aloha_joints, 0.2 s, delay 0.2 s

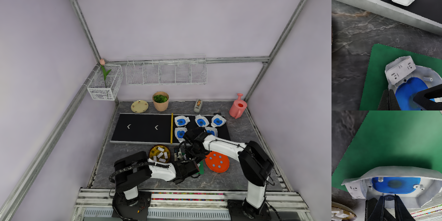R joints 47 112 76 -51 -15 95, 216 -8 39, -16 22 -96, -75 -67 -3, 14. L joints -67 96 40 -9 -34 -74, 209 36 27, 63 -12 -76, 16 -95 28, 3. Camera -100 89 894, 64 8 -76, 9 -100 -3
[-1.177, 1.667, 0.706, -0.153, -0.590, -1.298, 0.03, 0.825, 1.959, 1.320, -0.886, -0.267, 1.659, 0.15]

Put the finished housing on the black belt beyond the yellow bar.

[-1.177, 1.668, 0.706, -0.153, -0.592, -1.298, 0.00, 0.821, 2.000, 1.306, -0.888, -0.264, 1.655, 0.11]
